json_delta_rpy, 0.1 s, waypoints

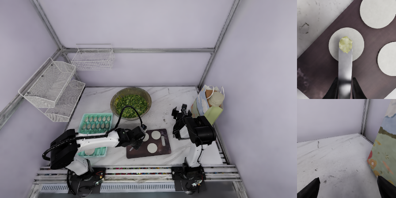R 412 -328 83, 92 -33 -19, -33 -94 2, 93. L 181 5 49, 30 -24 -92, -64 -77 0, 19. Camera -131 -60 876, 64 -1 -77, -1 -100 0

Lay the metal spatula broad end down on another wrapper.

{"right": {"position": {"x": 0.0, "y": -0.1, "z": 0.3}, "rotation": {"roll": 0.0, "pitch": -0.1, "yaw": 0.0}}, "left": {"position": {"x": 0.1, "y": -0.2, "z": -2.7}, "rotation": {"roll": 0.3, "pitch": 0.5, "yaw": -0.2}, "grip": 0.15}}
